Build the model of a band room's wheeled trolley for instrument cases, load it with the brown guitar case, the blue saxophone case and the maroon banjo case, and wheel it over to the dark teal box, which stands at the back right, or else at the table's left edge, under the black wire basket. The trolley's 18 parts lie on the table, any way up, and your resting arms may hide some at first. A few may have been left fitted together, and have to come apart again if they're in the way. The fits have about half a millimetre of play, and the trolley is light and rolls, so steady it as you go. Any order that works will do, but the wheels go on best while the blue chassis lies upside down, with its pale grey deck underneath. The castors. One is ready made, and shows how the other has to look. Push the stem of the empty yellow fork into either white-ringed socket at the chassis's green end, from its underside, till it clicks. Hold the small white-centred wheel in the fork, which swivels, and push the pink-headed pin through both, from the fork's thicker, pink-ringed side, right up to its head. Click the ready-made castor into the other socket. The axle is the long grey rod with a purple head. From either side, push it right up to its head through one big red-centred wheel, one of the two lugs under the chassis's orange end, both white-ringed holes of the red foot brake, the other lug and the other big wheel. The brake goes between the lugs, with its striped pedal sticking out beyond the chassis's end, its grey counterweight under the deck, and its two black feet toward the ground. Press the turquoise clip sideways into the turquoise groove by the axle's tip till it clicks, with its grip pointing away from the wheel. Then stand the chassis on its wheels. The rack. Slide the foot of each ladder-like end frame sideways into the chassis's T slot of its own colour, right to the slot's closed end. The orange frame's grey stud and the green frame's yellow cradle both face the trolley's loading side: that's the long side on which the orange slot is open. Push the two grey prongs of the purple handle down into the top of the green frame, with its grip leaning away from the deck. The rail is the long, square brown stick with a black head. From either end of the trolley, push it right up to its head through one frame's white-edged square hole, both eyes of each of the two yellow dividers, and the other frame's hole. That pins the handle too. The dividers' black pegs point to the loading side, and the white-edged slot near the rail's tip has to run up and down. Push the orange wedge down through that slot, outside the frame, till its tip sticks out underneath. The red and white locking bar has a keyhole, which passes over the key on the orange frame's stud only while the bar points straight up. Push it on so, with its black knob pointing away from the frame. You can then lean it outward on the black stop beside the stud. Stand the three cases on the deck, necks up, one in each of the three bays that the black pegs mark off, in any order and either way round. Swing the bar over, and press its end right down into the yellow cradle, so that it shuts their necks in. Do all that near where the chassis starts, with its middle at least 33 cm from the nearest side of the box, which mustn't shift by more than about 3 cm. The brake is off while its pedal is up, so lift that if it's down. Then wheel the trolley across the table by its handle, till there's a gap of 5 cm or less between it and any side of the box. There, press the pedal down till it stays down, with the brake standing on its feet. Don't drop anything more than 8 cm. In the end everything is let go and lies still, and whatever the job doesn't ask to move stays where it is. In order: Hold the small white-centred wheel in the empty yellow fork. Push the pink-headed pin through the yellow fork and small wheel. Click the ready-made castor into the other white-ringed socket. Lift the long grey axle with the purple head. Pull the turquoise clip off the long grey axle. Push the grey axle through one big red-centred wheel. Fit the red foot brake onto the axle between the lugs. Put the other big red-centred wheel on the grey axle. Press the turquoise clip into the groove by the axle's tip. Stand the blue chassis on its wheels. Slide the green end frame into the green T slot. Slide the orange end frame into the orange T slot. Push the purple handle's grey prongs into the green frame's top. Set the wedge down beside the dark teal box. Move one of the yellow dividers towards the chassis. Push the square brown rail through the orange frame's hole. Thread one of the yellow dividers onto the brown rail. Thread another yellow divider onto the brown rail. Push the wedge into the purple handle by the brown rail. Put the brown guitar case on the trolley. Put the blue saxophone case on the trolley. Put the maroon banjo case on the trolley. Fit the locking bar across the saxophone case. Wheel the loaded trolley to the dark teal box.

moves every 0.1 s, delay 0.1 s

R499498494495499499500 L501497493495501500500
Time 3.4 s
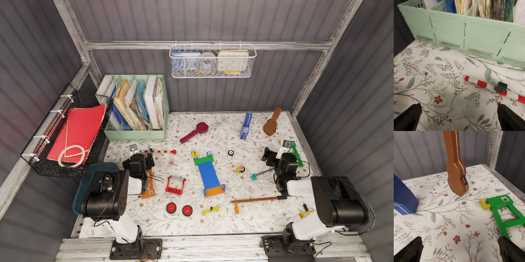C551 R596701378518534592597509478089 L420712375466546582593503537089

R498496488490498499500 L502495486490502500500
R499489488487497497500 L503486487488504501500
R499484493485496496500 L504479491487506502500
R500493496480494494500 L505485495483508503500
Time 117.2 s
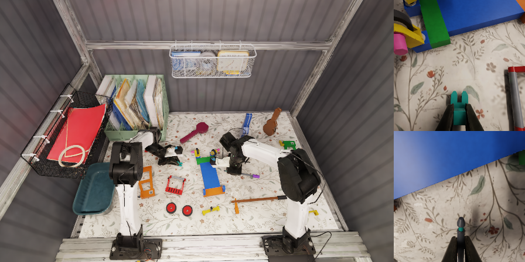C551 R540719355498600502518499598007 L472720369568573489484500401012

R503505493497498498494
R503503494498499498494
R502501497
R501500498
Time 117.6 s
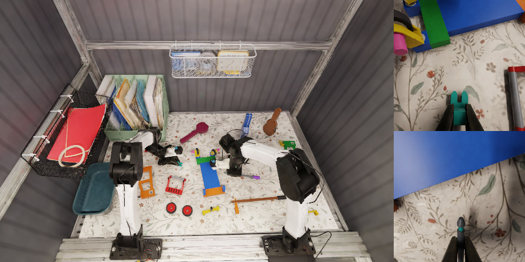C551 R541720354500600500516500599007 L472720369568572489484500401012

hold
hold
hold
hold
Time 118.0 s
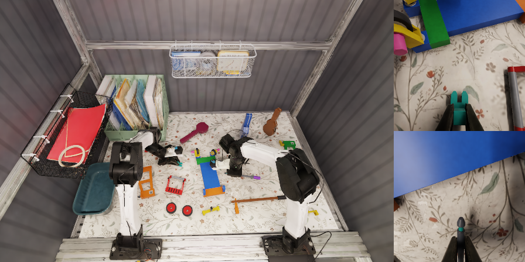C551 R541721353501600499516501599007 L472720369568572489484500401012

hold
R499502502 L500502501501499501490
R498504504501500500494 L500505503502499502490
R498506502 L500507502
R498507502 L500509500501500502490
R498505502501500501494 L500509498
R498504503 L500509496
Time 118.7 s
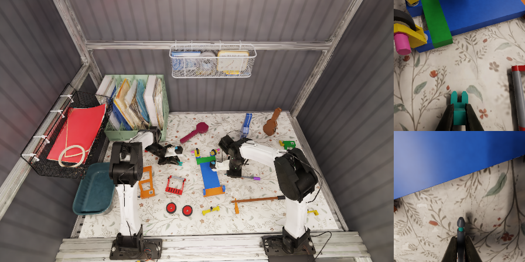C551 R541723353502600498516502599007 L472720370568573490484502401012

R498502504 L500509496
R498500504 L500508496
R498500504 L499508497
R498500504 L499508497
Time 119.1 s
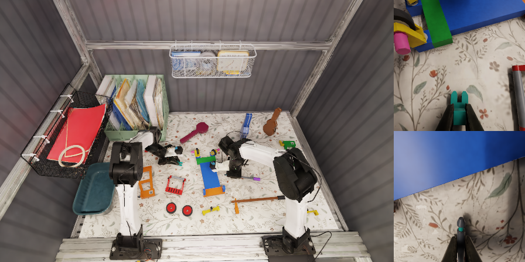C551 R541723353502600498516502599007 L472720370568573490484502401012

R498500503 L499506497
R499500503 L500504498
R500500501 L500504499
L499504499
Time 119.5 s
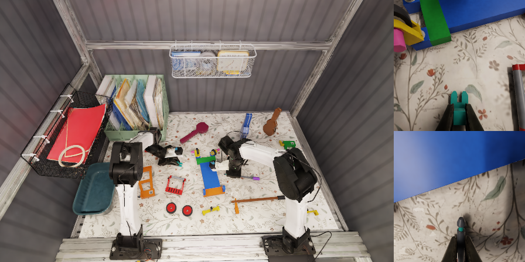C551 R540723353501600499516501599007 L472721370568573490485501401012

L499503499
L499503499
L499503499
L499503499
L499503499
L499503499
L499503499
L498503499
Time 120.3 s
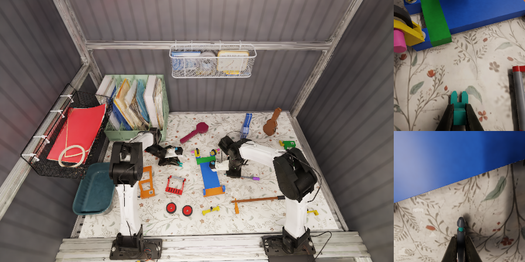C551 R540723353501600499516501599007 L472721370568572490485501401012

R500499500500500500523 L498503499500500502524
R500499500500500500523 L499503499500500502524
R500499500500500500518 L499501499499500501519
L501497500
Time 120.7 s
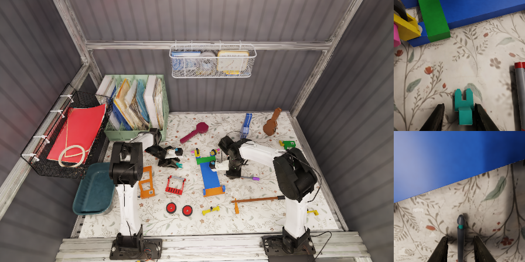C551 R540723353501600499516501599029 L472723369566574491485501401035

L501497500
L501497501
L501497501
L501497501
L502497501
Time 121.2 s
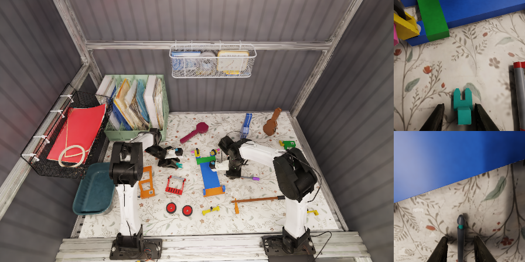C551 R540723353501600499516501599029 L471723369566574490485500401035

L502497501
R502491496498500499500 L498491498499501498500
R504484493496500498500 L495484494497501498500
R504474496497498502507 L491475497496498500536
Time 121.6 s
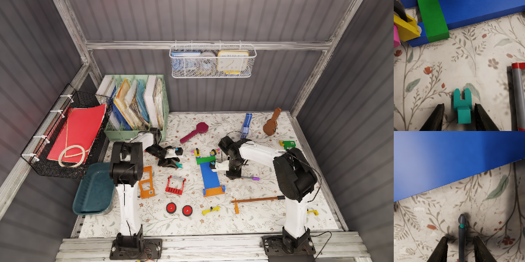C551 R541723353502600498516502599029 L471722369566574489485499401035

R503467502499497507507 L489469500497495503536
R511468505499495513500 L493461504497491508518
R519471507499495518500 L498455505498487513500
R528481504499495520500 L508448504500484515500
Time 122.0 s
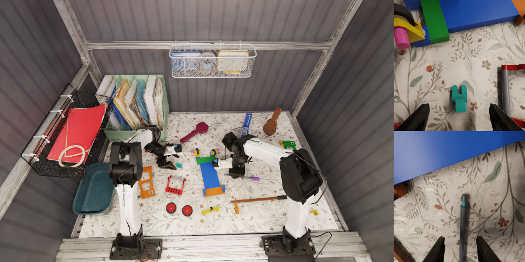C551 R544716353498600496514504599036 L470716369564576487489492401070

R531490497499495520500 L517446501502483516500
R524496495499495518500 L518454499502484514500
R519496497502495519500 L516457500503483513500
R516494499505495519500 L513458500504481512500
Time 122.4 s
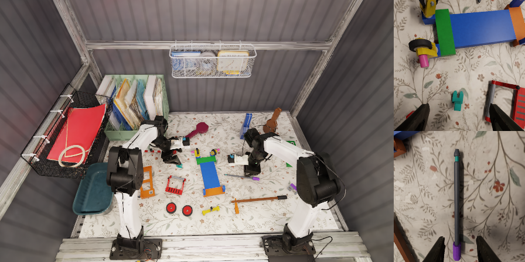C551 R558714353483598493515509598036 L477703369553585494501492400070

R516493497506496519500 L513457500505480511500
R516492498508496518500 L514451499508479508500
R515492498509496518500 L515448498510479506500
R513493497510497517500 L513449498510479504500
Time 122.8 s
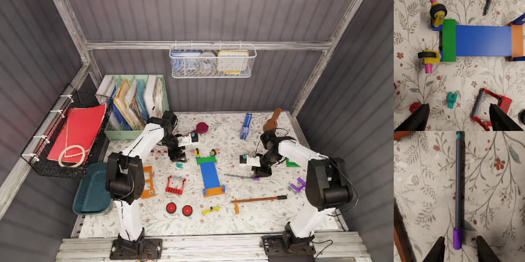C551 R568714351468595496514508599036 L484692366543590503519495402070

R516493495510499516500 L514450497511477503500
R519493493510502514500 L515451495511475501500
R517494494509502512500 L512458495510477500500
R507494498507500509500 L512465488509475499500
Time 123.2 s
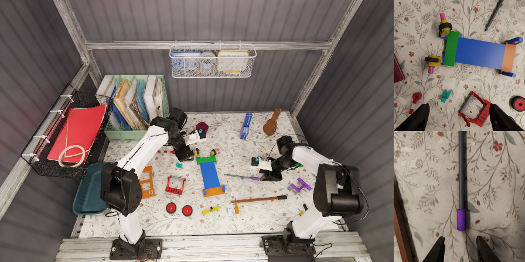C551 R577714347458591504518504598036 L490680361537592515535501406070

R497494502506498507500 L513473482508472499500
R492494504505497505500 L508482487507477499500
R492495503504498505500 L508490483506477498500
R493495502503499504500 L506498482506475498500
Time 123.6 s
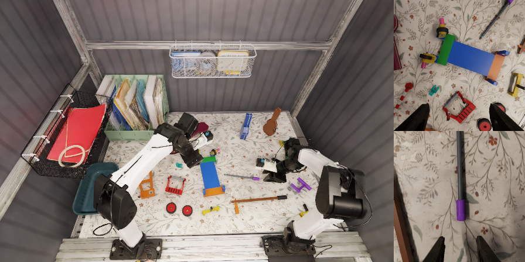C551 R578714347456590506518502598036 L496676352532592522551503414070

R493495502503499504500 L505501481506476498500
R494496501502499503500 L508499477507476496500
R496497501 L506498479509474494500
R497499500 L502499483509475494500
